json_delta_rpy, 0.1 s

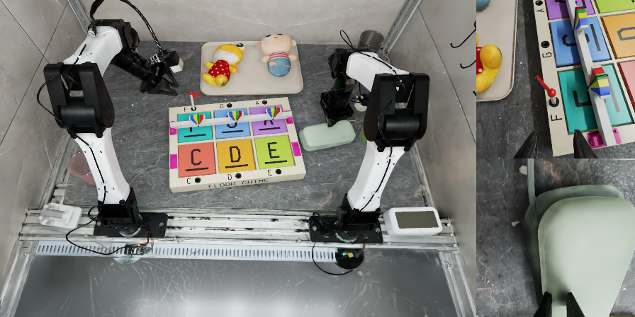R 341 -292 61, -10 -4 -99, -96 -25 11, 14. L 390 208 151, -1 -68 -73, -100 2 -1, 28. Camera -197 -1 840, 45 1 -89, 2 -100 1

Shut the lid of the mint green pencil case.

{"right": {"position": {"x": -0.4, "y": -0.1, "z": -0.1}}, "left": {"grip": 0.32}}
